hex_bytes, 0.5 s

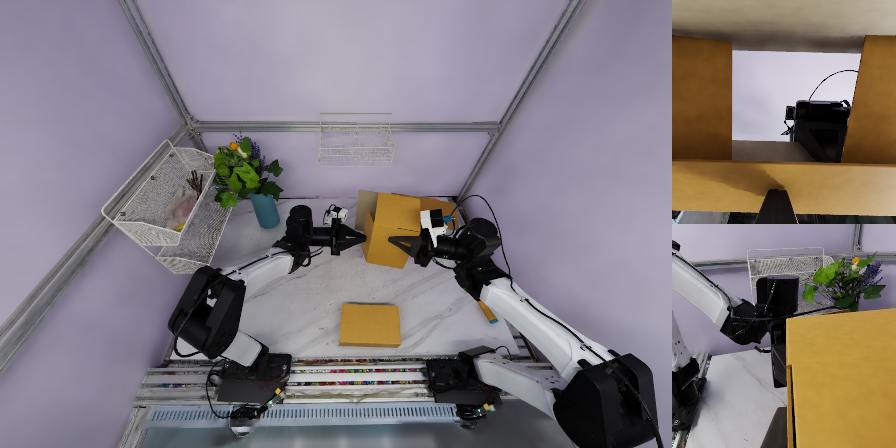R 154 470 335, -98 0 21, 21 1 98, 2. L 78 522 374, 100 1 -2, 2 -100 3, 0. Camera 798, 1 78 63, 100 -1 0

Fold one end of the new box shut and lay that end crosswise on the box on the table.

7FA81A7F17FE7FE7FEFFF9097FE6E980480C808FFF
